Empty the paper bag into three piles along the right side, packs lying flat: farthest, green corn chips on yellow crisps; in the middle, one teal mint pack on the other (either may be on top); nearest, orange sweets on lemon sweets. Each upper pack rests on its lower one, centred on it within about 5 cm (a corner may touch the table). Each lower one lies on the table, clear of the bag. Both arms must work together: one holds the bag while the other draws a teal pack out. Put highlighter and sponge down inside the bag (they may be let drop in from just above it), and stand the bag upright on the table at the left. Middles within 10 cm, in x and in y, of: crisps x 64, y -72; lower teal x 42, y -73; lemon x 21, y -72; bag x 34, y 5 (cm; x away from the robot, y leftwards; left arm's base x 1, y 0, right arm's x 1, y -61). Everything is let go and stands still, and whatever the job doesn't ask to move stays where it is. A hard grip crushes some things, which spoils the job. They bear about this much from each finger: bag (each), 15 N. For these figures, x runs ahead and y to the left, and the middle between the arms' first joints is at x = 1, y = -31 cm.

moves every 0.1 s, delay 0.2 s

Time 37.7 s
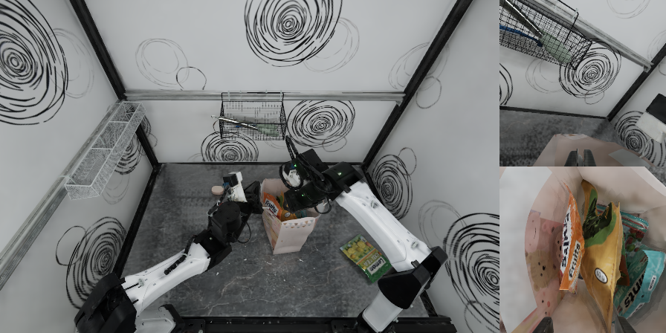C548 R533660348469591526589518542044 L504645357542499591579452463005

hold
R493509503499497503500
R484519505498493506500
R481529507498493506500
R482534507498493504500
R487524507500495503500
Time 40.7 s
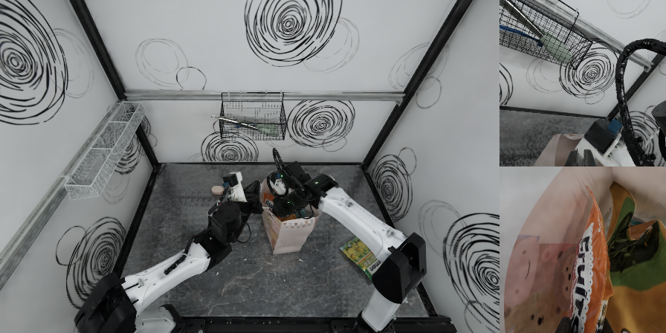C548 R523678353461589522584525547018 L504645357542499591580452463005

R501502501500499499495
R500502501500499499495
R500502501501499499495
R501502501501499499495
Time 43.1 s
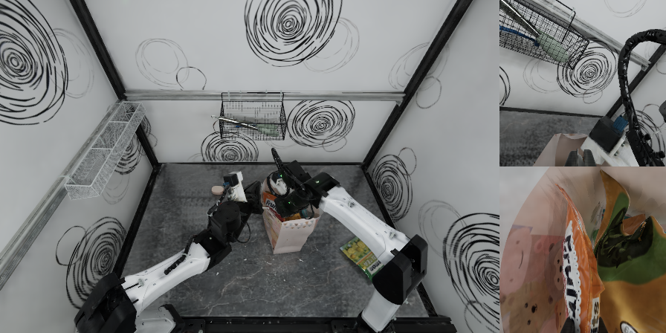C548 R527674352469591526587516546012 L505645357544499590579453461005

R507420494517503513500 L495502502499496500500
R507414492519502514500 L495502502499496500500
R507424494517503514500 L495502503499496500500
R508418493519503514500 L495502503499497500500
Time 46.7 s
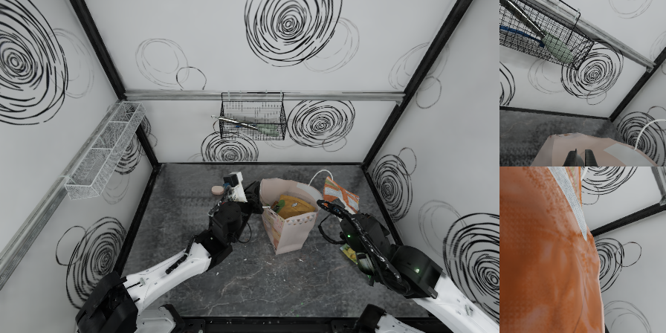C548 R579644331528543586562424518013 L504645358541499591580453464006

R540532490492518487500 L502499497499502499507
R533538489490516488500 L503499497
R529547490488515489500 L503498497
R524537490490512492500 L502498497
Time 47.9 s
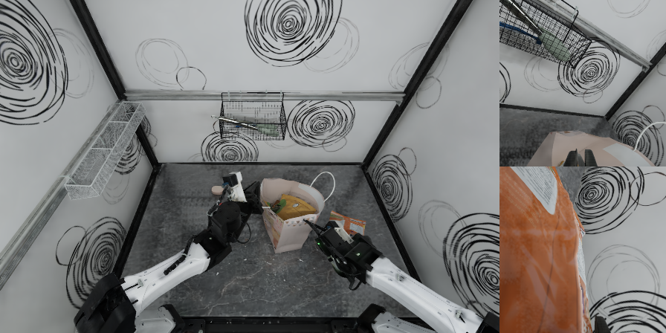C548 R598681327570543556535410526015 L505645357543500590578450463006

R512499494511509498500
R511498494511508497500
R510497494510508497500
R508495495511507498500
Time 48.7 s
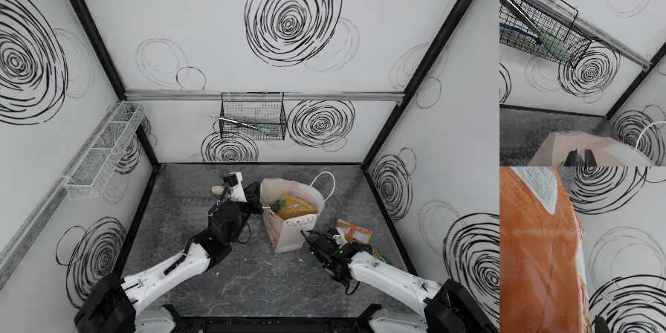C548 R603690324581534548526406524015 L505645357543500590579451462006

R505490498509504499500
R504488498509503500500
R504487498509503501500
R504487498509503501500
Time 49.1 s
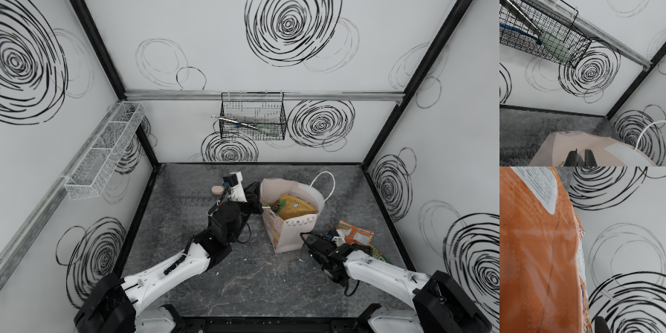C548 R603692324582532547524406523015 L505645357543500590579452462006

R504487498508503501500
R504487498508503501500
R503488499507502501500
R501490501507501502500
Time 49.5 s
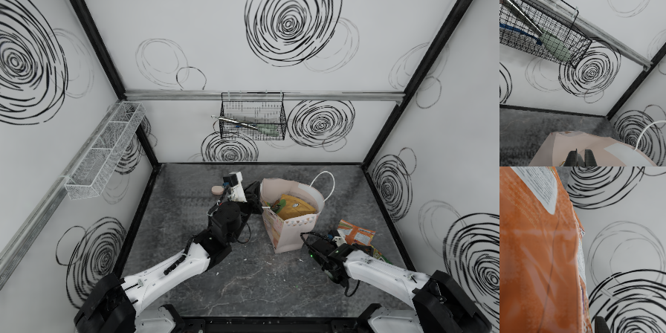C548 R604691323583531547524405521015 L504645357543500590579452463006

R500492502505501502500
R499495502503501502500
R499498502
hold
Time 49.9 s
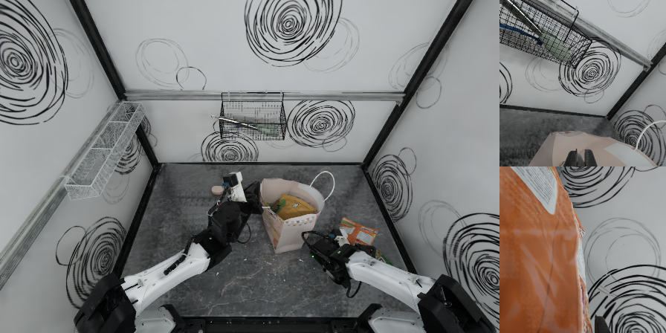C548 R604688323583529548525404516015 L504645357543500590579452463006

hold
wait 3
R508513496500503500500
R517524491500507500500
R520529488499508500500
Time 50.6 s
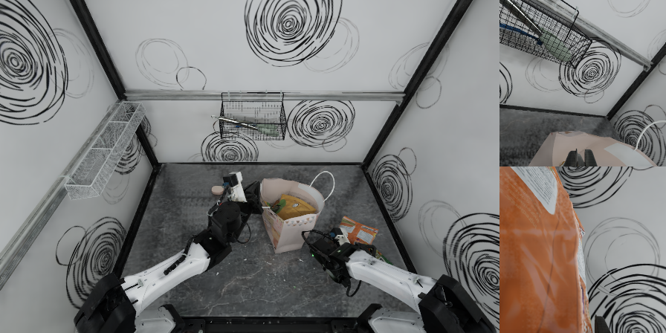C548 R605688323583529547525404515015 L504645357543500590579452463006

R522534486499508499500
R522535488501508500500
R520532490501507501500
R514534493501505501500
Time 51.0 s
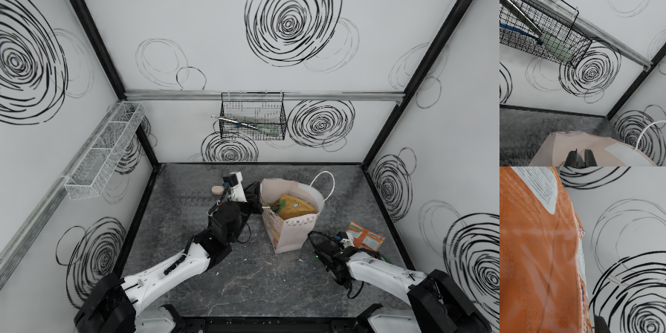C548 R611696319588529539526404513015 L504645357543500590579452463006

R509536497502503501500
R504529499501501500527
R502520498500500501527
R499511498500499502515
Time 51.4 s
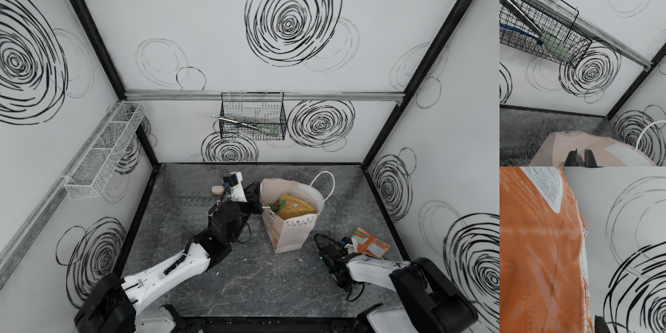C548 R617705317590528532526404510020 L504645357543500590579452463006

R499508497
R494510492497499501500
R489512489496500501500
R481513486495500500500
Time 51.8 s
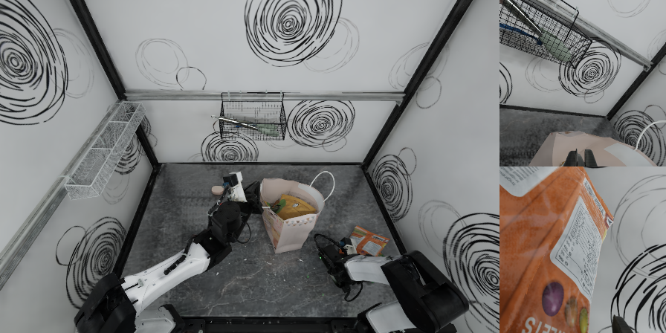C548 R617707317590528533527404507041 L504645357543500590579452463006

R479511482497502501500
R485510478497504502500
R492506474496506502500
R495504474495507502500
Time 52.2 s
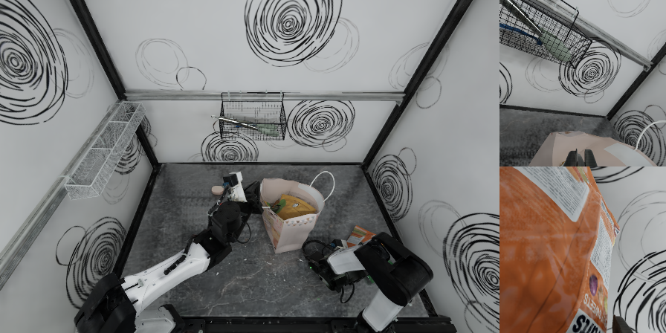C548 R609710319589526538525403508041 L504645357543500590579452463006

R494504475494506501500
R496504477493506500500
R499503477492507499500
R500502478492507498500
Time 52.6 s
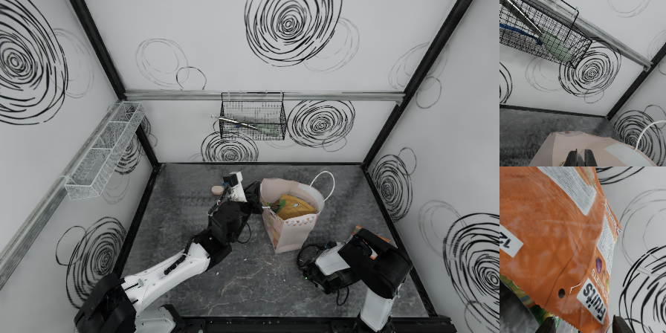C548 R604710316588527539528404505041 L504645357543500590579452463006

R500502479492506498500
R500502479492505497500
R502501479492505497500
R505501481491505497500
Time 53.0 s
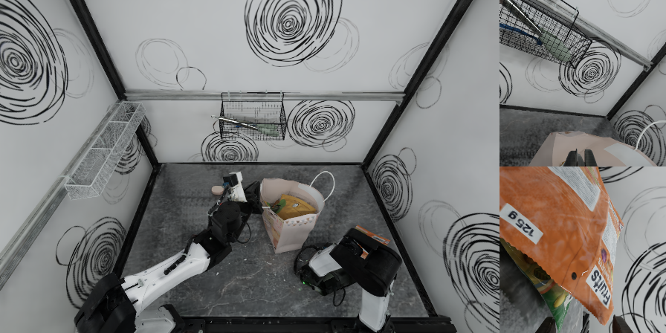C548 R601711315588528538529404504041 L504645357543500590579452463006

R507500482491506497500
R508500483491506497500
R508500484491505497500
R508500484491505497500
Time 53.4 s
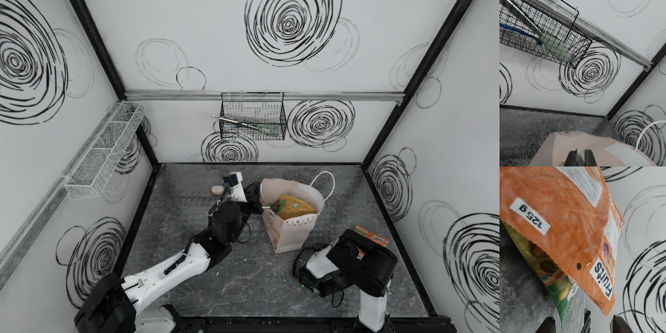C548 R600711314588529538529404504041 L504645357543500590579452463006

R508500484491504496500
R507500486492504496500
R506500489494502497500
R504500494497502498500
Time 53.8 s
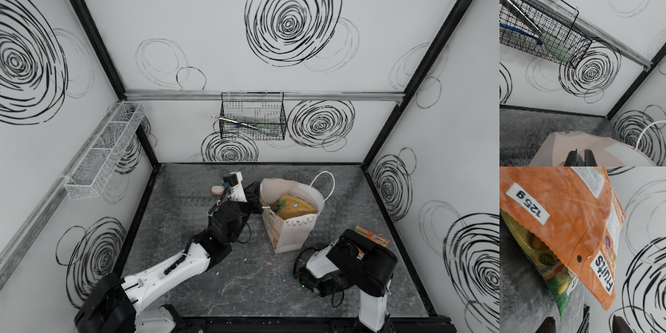C548 R601711312589529534529404507041 L504645357543500590579452463006

R502500497
hold
hold
hold
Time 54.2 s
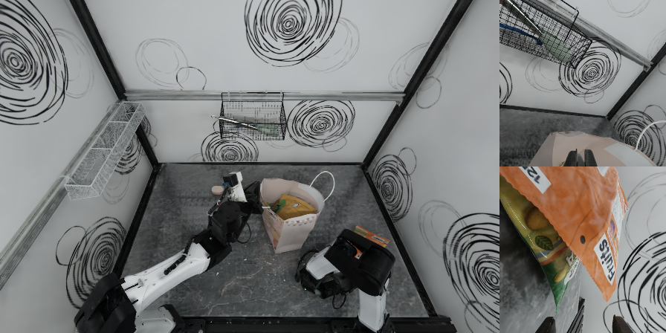C548 R602711310591529531527404510041 L504645357543500590579452463006

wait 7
L498485500501502504500
L495470500501503507500
L496470499501503507500
L485468497501505509500
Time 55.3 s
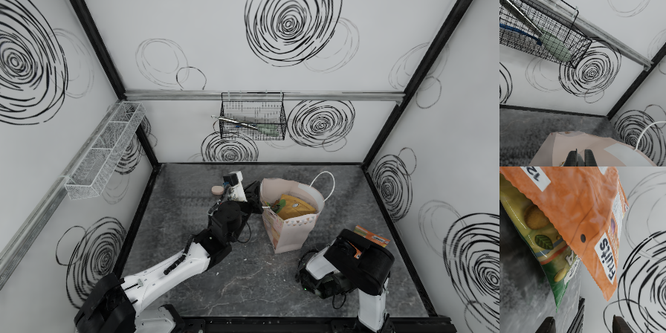C548 R602711310591528531527404510041 L505644357543501590580453462006

L475469494501507512500
L469464493502510513500
L469458490503512513500
R492488501499497501509 L469459488504514513500
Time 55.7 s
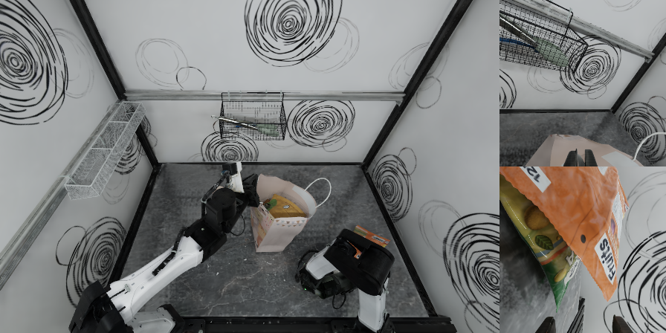C548 R602711310591528531527404510041 L501637359546507588583461460006

R484475501499494502509 L471464485504516513500
R475477507497488504505 L468474484503517514500
R473484510494484505500 L466483483503517514500
R484493506492488502500 L479491483502515511500
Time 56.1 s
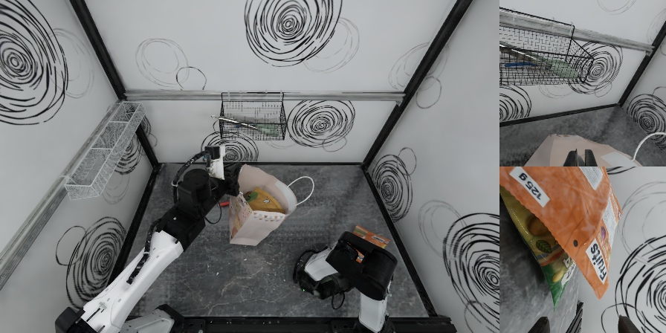C548 R598708312588530537528404510049 L488626361552510585584473453006

R482498507491486502500 L480493481503516511500
R477501511492483503500 L478492481503517511500
R478501510495485504500 L483489481503516508500
R474502512495482505500 L478491484505514509500
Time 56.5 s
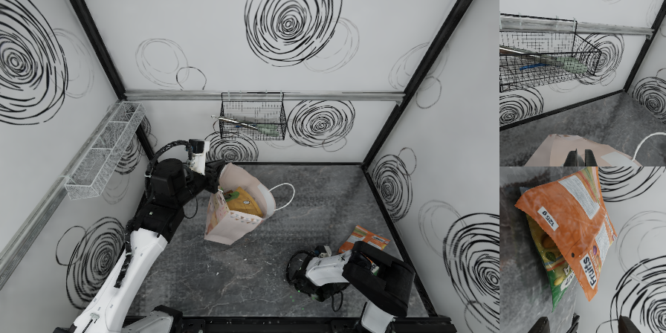C548 R591705314581535547529406520049 L476624361557517580582483445006

R471503513494480505500 L476499485504515511500
R474503511496483505500 L481503488503513509500
R472503511496482505500 L478509492502511510507
R469504511495480504500 L478529494498511511500
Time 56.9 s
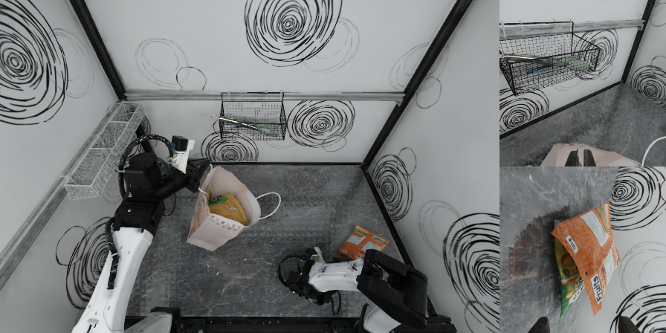C548 R583706317570542558529409530049 L465619360562516577578493438004

R473503509497482504500 L482538496493509510500
R468503510497480505500 L477547499491507510507
R464504511496478505500 L477548497492508511500
R500500500500500500500 L500500500500500500500
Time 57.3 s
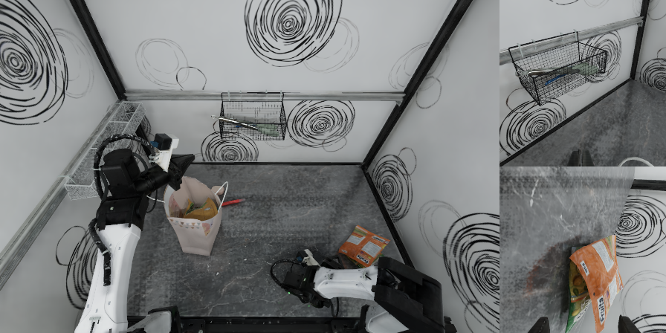C548 R575707319558547567526412540049 L456617360564515575575508435002

R500500500500500500500 L500500500500500500500
R504500499 L507498497
R498499501 L498508496496500499500
R498499502 L497516497493500499500
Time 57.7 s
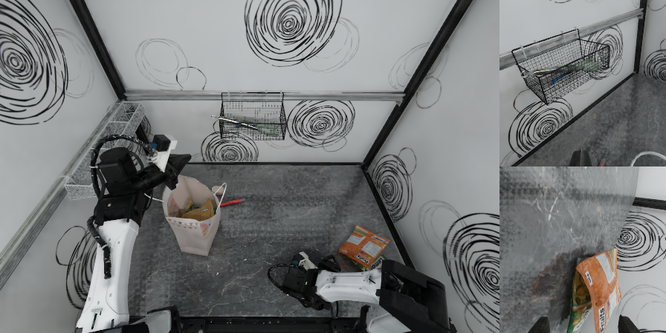C548 R573708319553548570521413544049 L453617361564514575574516434000

R498499502 L499518496492500499500
R498499502 L500519496491500498500
R498499502 L500519496491500498500
R498499502 L489518489490494494540
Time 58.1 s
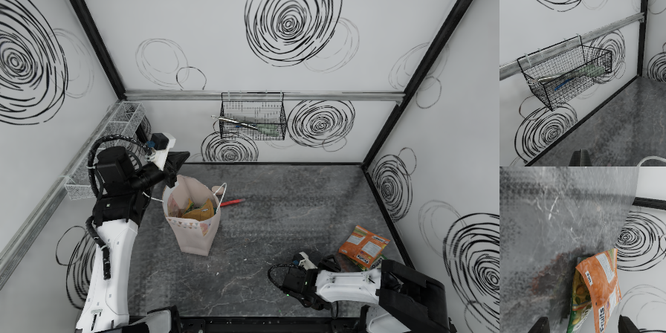C548 R573708319553548570521413544049 L453615361564512576574518435000

R498499501 L477516483490488489540
R498499501 L469515480490483485540
L467510481493481482525
L467513485494481481516
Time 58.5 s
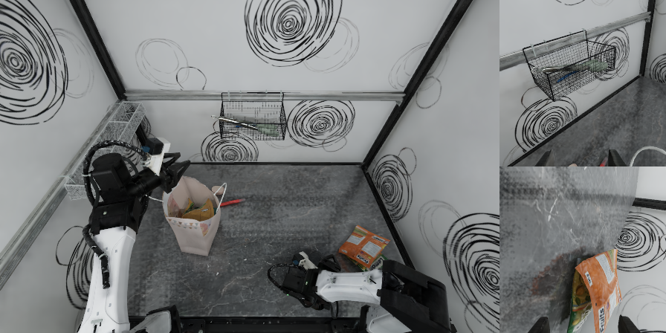C548 R572708319552548570522413544049 L449618358559513580579512440044

L466517488494481480500
L464523491494481479500
L464526492494481478500
L465530492495482478500
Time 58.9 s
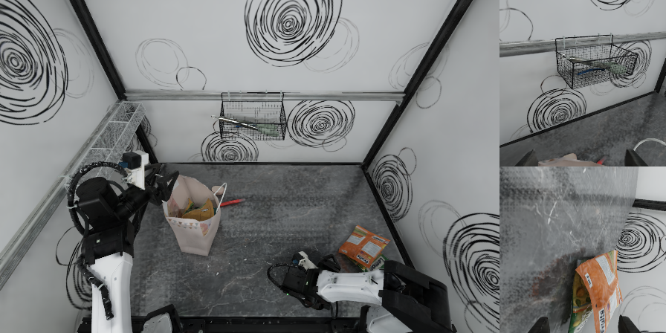C548 R572708320552549570523413544049 L438621350544507589590496456064

L466532493495484479500
L474525496497488484500
L475526497497489485500
L477529496497490485500
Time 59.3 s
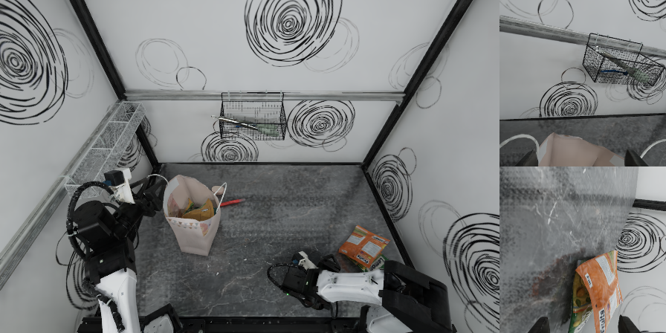C548 R572708320552549570523413544049 L427631346527505596593474475064

L476532495496489485500
L479531496496491486500
L484525497497492489500
L487522497498494491500
